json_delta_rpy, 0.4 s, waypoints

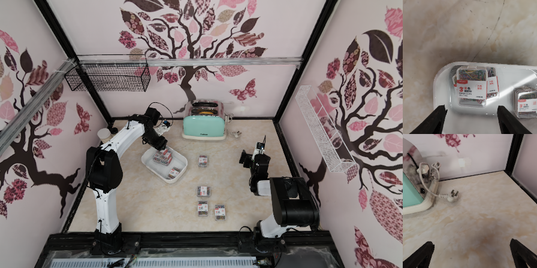R 391 -327 111, 93 -12 -35, -16 -98 -8, 93. L 439 168 128, 21 -10 -97, -57 -82 -3, 60. Camera -129 -60 899, 64 0 -77, -1 -100 -1

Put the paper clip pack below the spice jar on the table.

{"right": {"position": {"x": 0.0, "y": 0.0, "z": 0.1}}, "left": {"position": {"x": 4.5, "y": -7.4, "z": -5.6}, "rotation": {"roll": -2.4, "pitch": 0.3, "yaw": -0.5}, "grip": 0.66}}
